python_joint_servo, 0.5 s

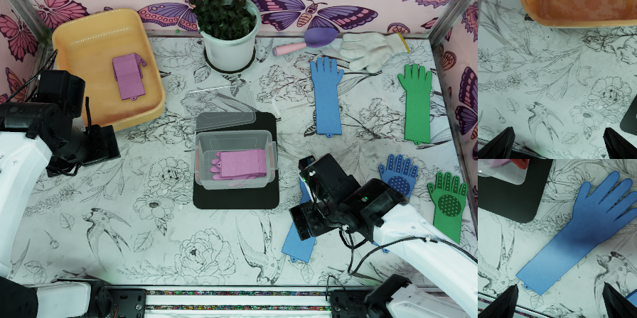R joints 38 71 48 -54 2 15, 190 -167 96, 19 10 -98, 39 -92 -2, 86. L joints -2 84 75 -70 -6 -21, 289 310 169, 19 8 -98, 33 -94 -2, 91. Camera 5 5 864, 38 0 -93, 0 -100 1
right.servo_j([0.659, 1.241, 0.832, -0.946, 0.041, 0.258])
right.gripper.move(0.086)
left.servo_j([-0.038, 1.474, 1.310, -1.230, -0.107, -0.369])
left.gripper.move(0.091)

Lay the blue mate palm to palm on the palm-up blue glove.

right.servo_j([0.853, 1.320, 0.890, -1.073, 0.087, 0.918])
left.servo_j([-0.038, 1.431, 1.297, -1.294, -0.076, -0.382])
